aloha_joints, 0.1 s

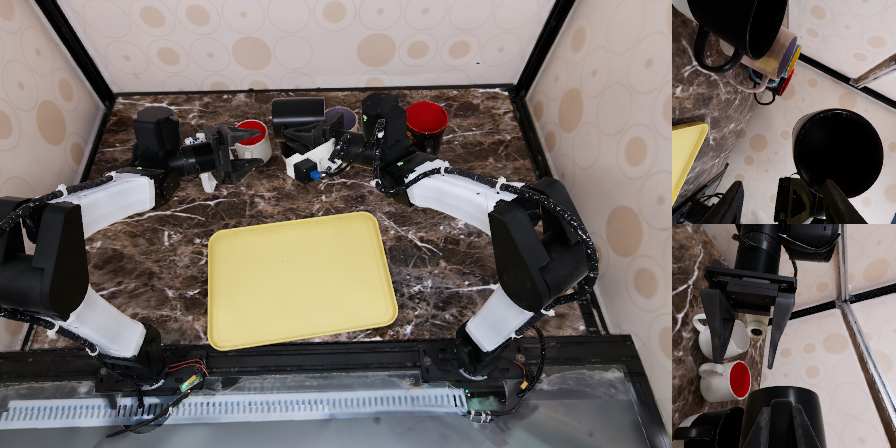R joints 31 92 57 23 -35 -78, 353 23 249, 38 91 -16, 35 1 94, 15. L joints -10 92 50 18 53 -95, 382 104 192, 41 -88 -23, 47 -2 88, 53. Camera -167 -45 821, 51 -1 -86, -3 -100 -1
[-0.170, 1.597, 0.868, 0.321, 0.924, -1.664, 0.56, 0.545, 1.597, 1.003, 0.398, -0.612, -1.367, 0.16]

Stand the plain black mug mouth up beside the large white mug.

[-0.258, 1.705, 0.941, 0.420, 0.842, -1.721, 0.57, 0.547, 1.598, 1.001, 0.389, -0.605, -1.369, 0.00]
